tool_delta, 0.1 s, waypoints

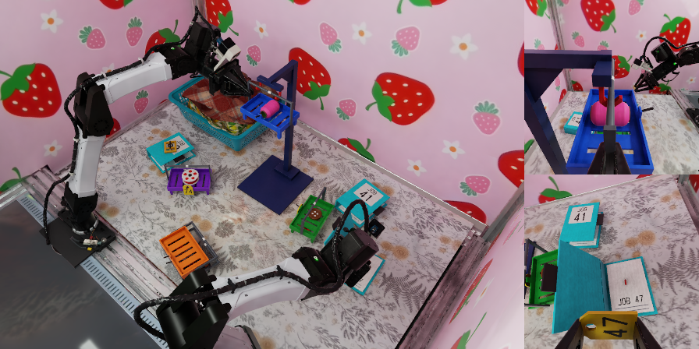R 203 857 495, 41 65 64, 70 23 -68, 42. L -42 663 853, 77 11 -62, -63 -1 -78, 8. Camera 1025, -1 76 65, 100 1 0

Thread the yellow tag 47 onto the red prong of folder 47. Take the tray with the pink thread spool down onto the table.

R482516525500500494495 L500500500500499499494
